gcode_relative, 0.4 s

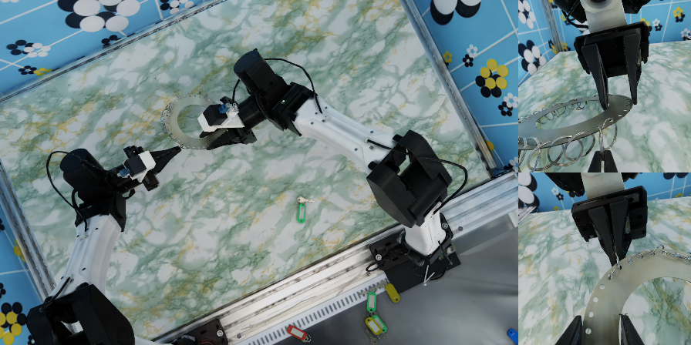R 420 33 111, -8 95 -32, 99 4 -11, 27. L 432 112 105, 8 -99 -13, -99 -7 -12, 2. Camera 281 -23 815, 4 -2 -100, -42 -91 0

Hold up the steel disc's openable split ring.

T1 G91 G1 X-0.4 Y0.3 Z0.0 A0.0 B0.0 C0.0 S0.0
T2 G91 G1 X0.4 Y0.4 Z0.2 A0.0 B0.0 C0.0 S0.0
